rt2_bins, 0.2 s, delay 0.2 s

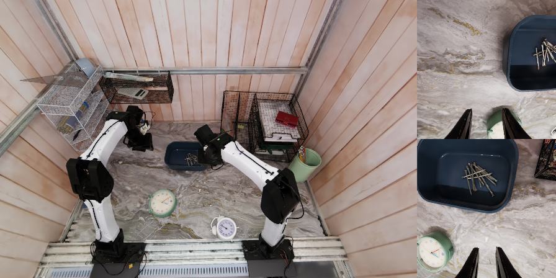R 332 -53 168, 31 22 -92, 8 -97 -21, 19. L 413 228 165, 13 -16 -98, -3 -99 16, 35. Camera -119 -63 882, 63 -1 -77, -2 -100 -1

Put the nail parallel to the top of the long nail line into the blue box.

0 128 128 129 128 127 128 197 128 128 128 128 127 128 153
